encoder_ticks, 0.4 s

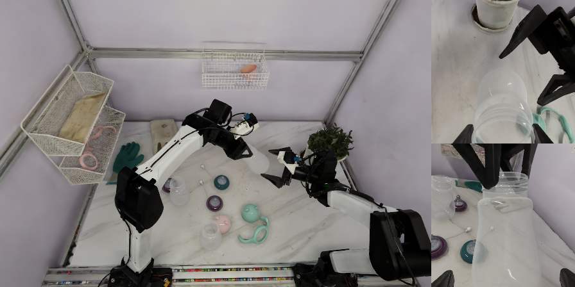R joints 4 77 34 25 -57 -33, 330 -136 199, 45 87 -18, 87 -39 30, 92. L joints -35 110 109 -51 33 20, 351 -49 254, 11 -74 -66, -93 -30 19, 48. Camera -143 82 870, 65 -3 -76, -2 -100 2
2090,2927,2435,2338,1403,1670,92,1652,3297,3292,1465,2426,2280,48

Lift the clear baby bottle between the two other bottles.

2090,2927,2435,2338,1403,1670,93,1615,3296,3351,1432,2413,2246,38
